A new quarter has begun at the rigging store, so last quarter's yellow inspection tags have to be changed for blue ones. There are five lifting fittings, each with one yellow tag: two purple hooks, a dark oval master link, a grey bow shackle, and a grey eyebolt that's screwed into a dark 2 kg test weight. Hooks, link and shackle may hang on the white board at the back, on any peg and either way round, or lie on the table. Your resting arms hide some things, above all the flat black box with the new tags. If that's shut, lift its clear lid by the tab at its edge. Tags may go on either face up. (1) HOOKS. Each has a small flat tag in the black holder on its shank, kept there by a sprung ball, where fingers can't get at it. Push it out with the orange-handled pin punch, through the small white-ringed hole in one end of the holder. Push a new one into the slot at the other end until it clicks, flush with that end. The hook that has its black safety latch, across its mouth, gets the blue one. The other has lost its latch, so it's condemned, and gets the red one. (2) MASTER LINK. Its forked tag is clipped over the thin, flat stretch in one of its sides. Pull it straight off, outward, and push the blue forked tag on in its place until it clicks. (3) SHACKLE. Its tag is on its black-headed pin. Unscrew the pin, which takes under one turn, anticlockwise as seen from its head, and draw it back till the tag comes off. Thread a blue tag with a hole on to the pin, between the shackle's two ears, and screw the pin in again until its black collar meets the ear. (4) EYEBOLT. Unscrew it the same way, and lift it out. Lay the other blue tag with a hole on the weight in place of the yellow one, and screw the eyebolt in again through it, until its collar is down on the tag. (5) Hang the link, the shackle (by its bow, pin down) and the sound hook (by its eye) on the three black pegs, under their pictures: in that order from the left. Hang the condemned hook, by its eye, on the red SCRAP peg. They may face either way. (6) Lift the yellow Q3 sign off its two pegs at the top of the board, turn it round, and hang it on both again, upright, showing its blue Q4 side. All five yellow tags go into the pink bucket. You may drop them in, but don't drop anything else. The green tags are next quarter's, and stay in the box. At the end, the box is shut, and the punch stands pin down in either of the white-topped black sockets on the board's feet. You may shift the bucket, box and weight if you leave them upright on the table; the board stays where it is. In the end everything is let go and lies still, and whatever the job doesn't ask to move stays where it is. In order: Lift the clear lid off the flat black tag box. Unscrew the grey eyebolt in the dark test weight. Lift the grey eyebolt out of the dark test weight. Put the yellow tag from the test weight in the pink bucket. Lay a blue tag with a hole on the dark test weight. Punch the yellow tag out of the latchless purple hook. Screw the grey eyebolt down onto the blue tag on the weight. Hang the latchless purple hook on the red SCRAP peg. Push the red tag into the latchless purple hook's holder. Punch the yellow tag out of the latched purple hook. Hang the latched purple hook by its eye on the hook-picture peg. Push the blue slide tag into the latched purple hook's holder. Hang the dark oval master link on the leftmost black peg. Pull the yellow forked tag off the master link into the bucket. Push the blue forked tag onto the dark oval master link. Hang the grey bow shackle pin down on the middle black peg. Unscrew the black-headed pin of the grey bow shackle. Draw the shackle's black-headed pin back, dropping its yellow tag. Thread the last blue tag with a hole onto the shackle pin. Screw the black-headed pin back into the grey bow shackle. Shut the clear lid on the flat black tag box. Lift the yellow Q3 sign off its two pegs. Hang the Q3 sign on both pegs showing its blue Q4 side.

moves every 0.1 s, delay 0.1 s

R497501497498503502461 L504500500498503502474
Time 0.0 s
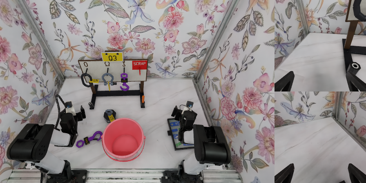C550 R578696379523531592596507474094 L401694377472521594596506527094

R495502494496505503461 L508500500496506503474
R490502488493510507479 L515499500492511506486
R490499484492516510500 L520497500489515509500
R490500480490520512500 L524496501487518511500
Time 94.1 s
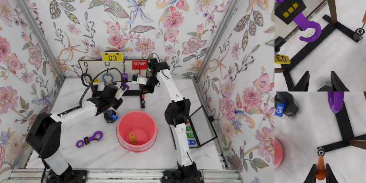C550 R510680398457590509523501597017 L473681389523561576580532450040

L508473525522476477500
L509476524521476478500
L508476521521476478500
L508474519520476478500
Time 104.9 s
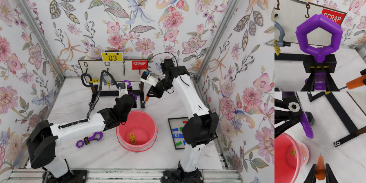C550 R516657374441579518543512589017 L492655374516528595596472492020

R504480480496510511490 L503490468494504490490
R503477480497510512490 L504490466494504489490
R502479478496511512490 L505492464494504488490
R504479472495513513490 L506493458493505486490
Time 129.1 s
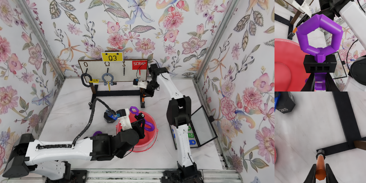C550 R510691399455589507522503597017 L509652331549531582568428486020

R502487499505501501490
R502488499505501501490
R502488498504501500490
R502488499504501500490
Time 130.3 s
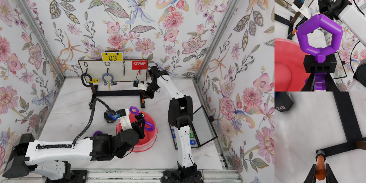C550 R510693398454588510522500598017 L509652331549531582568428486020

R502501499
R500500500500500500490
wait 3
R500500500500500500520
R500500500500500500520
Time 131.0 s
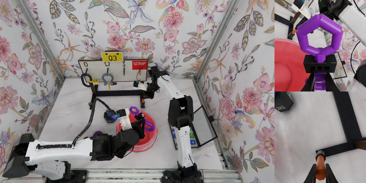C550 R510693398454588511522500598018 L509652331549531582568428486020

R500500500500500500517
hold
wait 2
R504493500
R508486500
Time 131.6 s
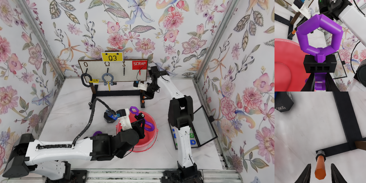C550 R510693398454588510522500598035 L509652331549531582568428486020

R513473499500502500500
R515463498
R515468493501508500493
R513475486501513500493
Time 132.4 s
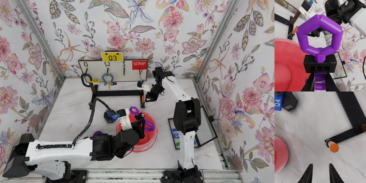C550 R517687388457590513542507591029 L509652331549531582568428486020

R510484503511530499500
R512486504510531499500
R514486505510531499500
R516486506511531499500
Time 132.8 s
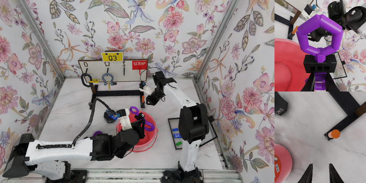C550 R520688384465591524564504577029 L509652331549531582568428486020

R517486506511531499500
R519487506511532499500
R520487507511532499500
R521488507511532500500
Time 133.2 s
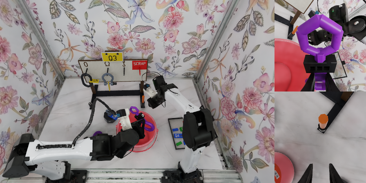C550 R525690381476591533582501557029 L509652331549531582568428486020

R522488507511532500500
R523488507511531499500
R523488508511531499500
R524488508511531499500
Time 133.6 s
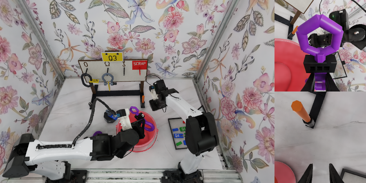C550 R531693379487591539594499533029 L509652331549531582568428486020

R526490507511532499500
R527490506511532499500
R528490507511532498500
R530490507512532498500
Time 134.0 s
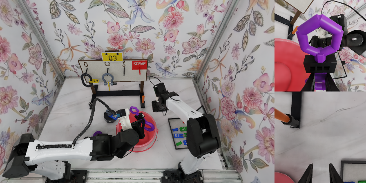C550 R537696378500591541600497506029 L509652331549531582568428486020

R531491507512532498500
R532492506511532498500
R532491506511532498500
R534492506511533497500
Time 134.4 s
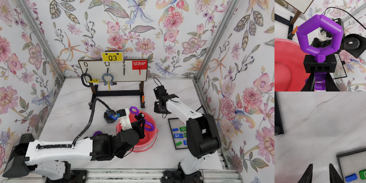C550 R543698377512590541598496480029 L509652331549531582568428486020

R536496504510533497500
R536498502509533496500
R537502500507532496500
R537505498506532495500
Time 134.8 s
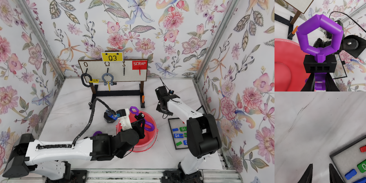C550 R551698377524589540589497454029 L509652331549531582568428486020

R537507496505532495500
R537506494505532495500
R537505493504532495500
R537505493504532494500
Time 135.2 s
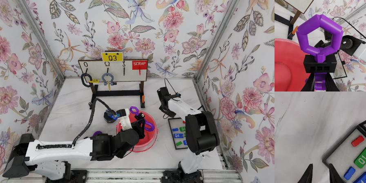C550 R559703375534588532572497431029 L509652331549531582568428486020

R537504492504532494500
R536502494505531494500
R535499495506531493500
R534497496506531493500
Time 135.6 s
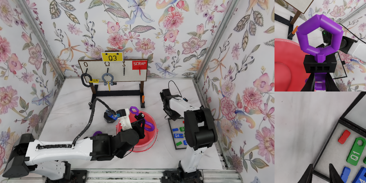C550 R568708370542589519550495413029 L509652331549531582568428486020

R533497495506531493500
R531496493506529493500
R526495494505522493500
R523494495504519493500
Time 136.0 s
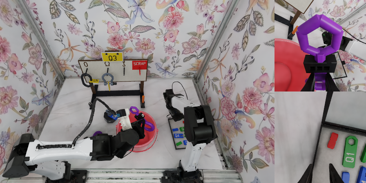C550 R574710368547588508525496403029 L509652331549531582568428486020

R521493497504517493500
R521493497503515492500
R521493496503514492500
R519492497502511492500
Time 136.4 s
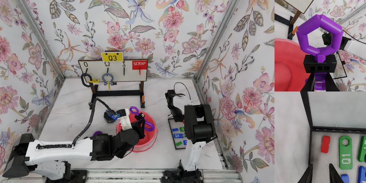C550 R577711366548588502512496401029 L509652331549531582568428486020

R518492498502511493500
R518492498502511493500
R518492497502510493500
R516492498502508493500
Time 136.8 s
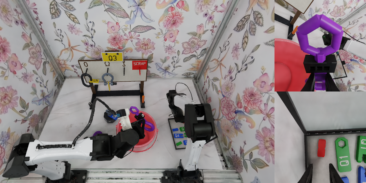C550 R579712365548588498502497400029 L509652331549531582568428486020

R514491499502505493500
R512491501501503493500
R512491501501502493500
R512491501501502493500
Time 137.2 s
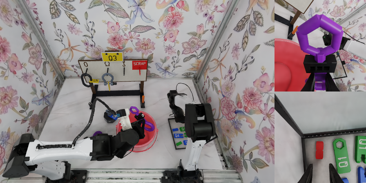C550 R579712364548588497500497400029 L509652331549531582568428486020

R512491501501502493500
R510492501501502493500
R508493501501501495500
R505496500500500497500
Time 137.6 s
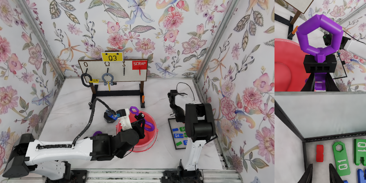C550 R582710365552585497498498400029 L509652331549531582568428486020

R502498500
hold
hold
hold
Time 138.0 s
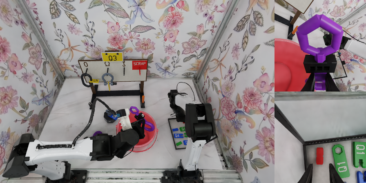C550 R583710364553584497498498400029 L509652331549531582568428486020

hold
R499504501
R499509501500501500500
R499516502
R498523503
R498523503
R499521502502501501500
R499518500
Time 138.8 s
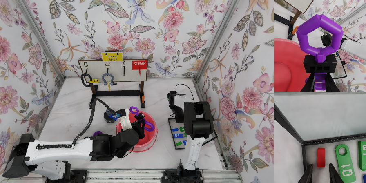C550 R582715365554584496497497400029 L509652331549531582568428486020

R499517499
R499515498
R499514498
R499511498
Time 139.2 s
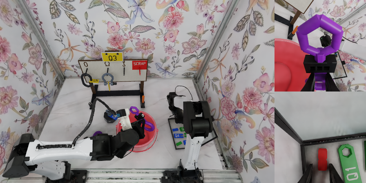C550 R582717366553584497497498400029 L509652331549531582568428486020

R499509497
R499508496
R499508496
R499507496499501501471
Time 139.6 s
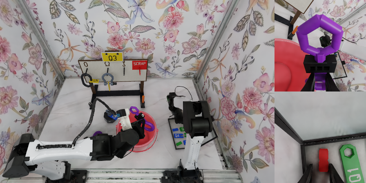C550 R583718366554584498497499400029 L509652331549531582568428486020

R498507496499501501471
R497507494498500502485
R497506494497500502485
R497506494497500502485
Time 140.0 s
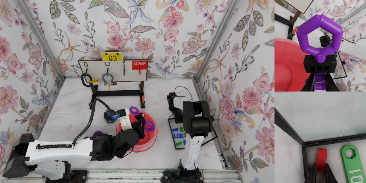C550 R583718367555584499496501400016 L509652331549531582568428486020

R497494494497500502490
R497483494497500502490
R497471494497500502490
R497460496
R498461502
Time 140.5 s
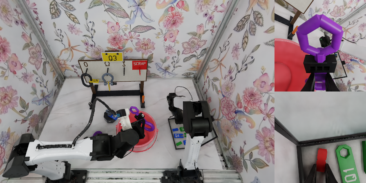C550 R583717364554584493496495400016 L509652331549531582568428486020

R499466505504500501490
R499476504504500501490
R499481504503500500490
R499482506504500500490
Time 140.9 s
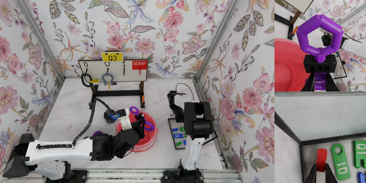C550 R582713363553584493496494400016 L509652331549531582568428486020

R500482506504500500490
R500483507505500500490
R500487505504500500490
R500494503
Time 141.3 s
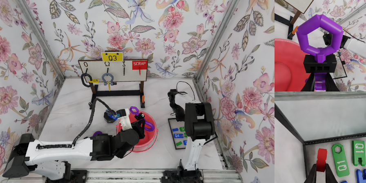C550 R582708365553585496496498400016 L509652331549531582568428486020

hold
hold
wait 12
L501497504504500501490
L503493508507500503490
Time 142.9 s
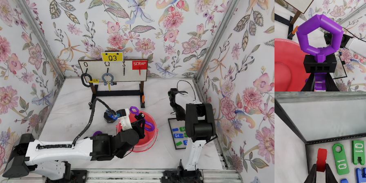C550 R582708365553585497496499400016 L509652331549531582568428486020

L507488515514499506490
L508484521519498509490
L508478525524497510490
L506472527526497510490
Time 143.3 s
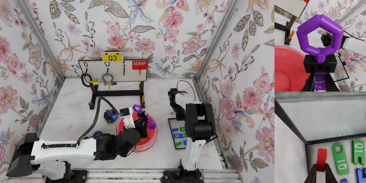C550 R582708365553585496496498400016 L513650335549523584573436475020

L506467526527497510490
L505468525528496510490
L505468523528496511490
L504468522528497511490
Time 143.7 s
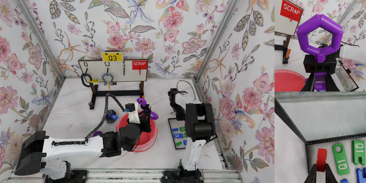C550 R582708365553585496496499400016 L516644342547506588579452461020

L503468521527497511490
L503467520527498510490
L505468518527499510490
L507467516528500510490
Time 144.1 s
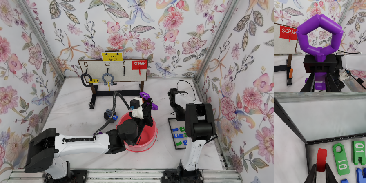C550 R582708365553585496496499400016 L517638348544489589585472455020

L508466515528501510490
L508463514529502510490
L507460513529502509490
L507458511530502508490
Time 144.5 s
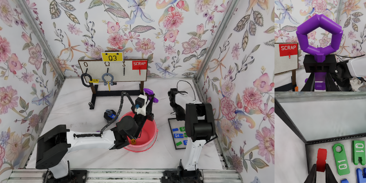C550 R582708365553585496496499400016 L519634355546475585587495451020

L507459509530503508490
L508462508530503509490
L508465508530503510490
L508467507530502510490
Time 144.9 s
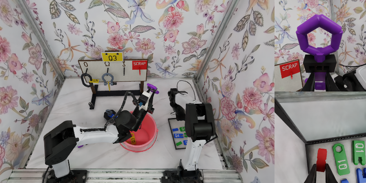C550 R582708365553585496496499400016 L521627360550460577586516452020

L508470506530502510490
L508472505530503510490
L508474505530503510490
L507476504530503510490
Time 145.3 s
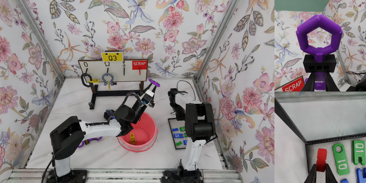C550 R582708365553585496496499400016 L523622365556448565583537458020

L507478503530502511490
L508481503529502511490
L508484503529502511490
L508487503529502511490
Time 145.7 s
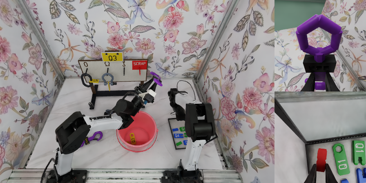C550 R582708365553585496496499400016 L524618368562440550578555469020

L508492504529502511490
L508495504529501512490
L509498504528501512490
L509500504528501512490
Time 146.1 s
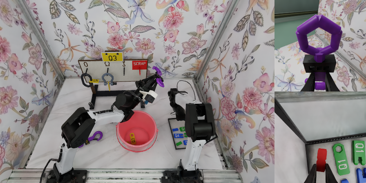C550 R582708365553585496496499400016 L527618372570436533570569485020

L509503504528501512490
L509507505527501512490
L509512506527500512490
L510514507526500512490
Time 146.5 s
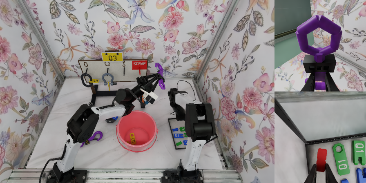C550 R582708365553585496496499400016 L529619374577438516563578504020

L511519508526500512490
L511521508526500512490
L512526510525499513490
L512529511524499513490
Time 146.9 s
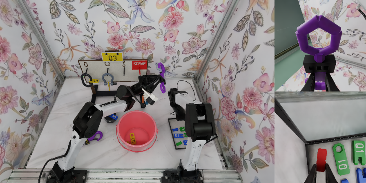C550 R582708365553585496496499400016 L532624376582443499555579526020

L509523509516499511490
L509523510513499510490
L508521510511499509490
L508519511511499507490
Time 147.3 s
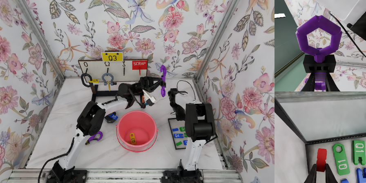C550 R582708365553585496496499400016 L535629377586451489549577541020

L507520513508499507490
L505518513505498507490
L504516512503498506490
L503513512503498505490
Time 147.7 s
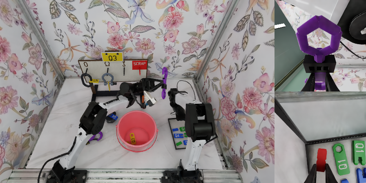C550 R582708365553585496496499400016 L536634378589456485545575549020

L503513512503499505490
L504514513502498505490
L503513514501498505490
L502510513499498504490
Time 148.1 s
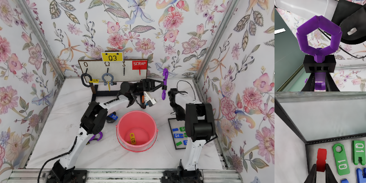C550 R582708365553585496496499400016 L537636378590459482544573553020

L501507512498499503490
L500505511497499502490
L499505511497499502490
L499505511496498502490
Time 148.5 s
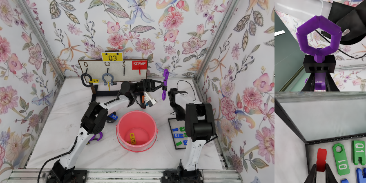C550 R582708365553585496496499400016 L538637378590460481543572554020

L499504511496498502490
L499504510497498502490
L500503508497499501490
L501501504
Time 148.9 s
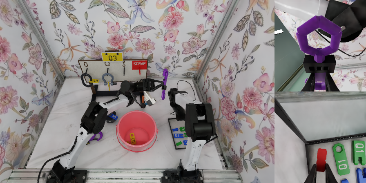C550 R582708365553585496496499400016 L537638381591462483541574553020

hold
hold
L500498499
L500497499
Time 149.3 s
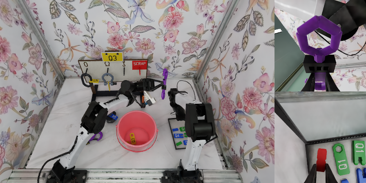C550 R582708365553585496496499400016 L537639381591462484541575552020

L500498499
L500498499
L500498499
L500498499
L500498499
L500498498
L500498498
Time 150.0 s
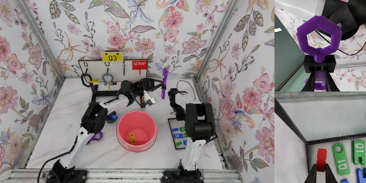C550 R582708365553585496496499400016 L537638382591461484541575552020

L500499498
hold
R495494498501498503490
R490487498503497506490
R482473494507494512490
R476459490511492517490
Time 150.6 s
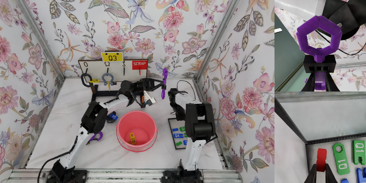C550 R581706366551586499496501400016 L537638381591461484541575552020

R472447485513491521490
R470446481511490523490
R467449478509489523490
R465450477508488524490
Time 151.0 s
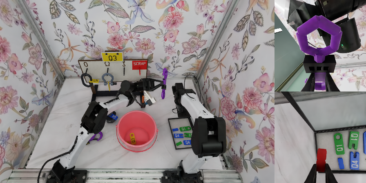C550 R575688363535592517502517402016 L537638381591461484541575552020

R464444480510487524490
R463439482511487524490
R462437483512487524490
R461438482511487524490
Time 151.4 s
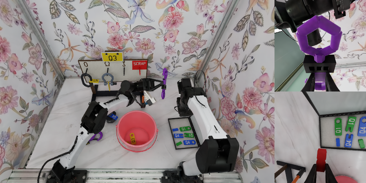C550 R566670359513594531506531405015 L537638381591461484541575552020

R458440483511487524490
R456440484511486524490
R453440487512486525490
R451441490512486525490
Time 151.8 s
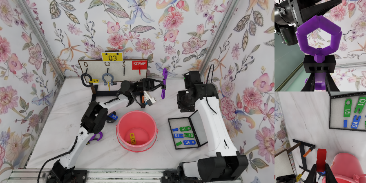C550 R556651357492590543507544410015 L537638382591461484541575552020

R446443494513486525490
R444444498513487525490
R442449505513488525490
R441452512512489525490
